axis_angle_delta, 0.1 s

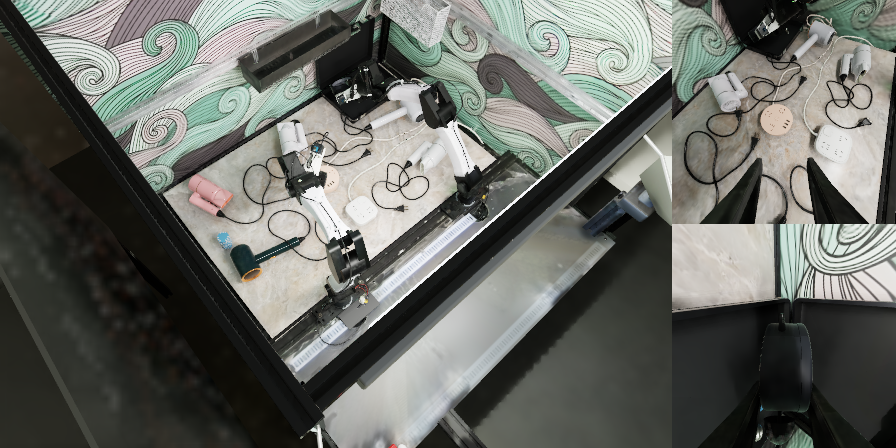R 649 -286 85, 81 1 -58, 58 1 81, 43. L 321 139 231, 35 -65 -68, -88 -47 0, 44. Camera -303 601 1401, 34 -30 -89, -64 -77 1

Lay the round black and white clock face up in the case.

right position: -0.2 0.1 -0.3; rotation: 0.17 0.98 -0.04 0.9; gripper: 0.0
left position: 0.0 0.0 0.0; gripper: 4.4
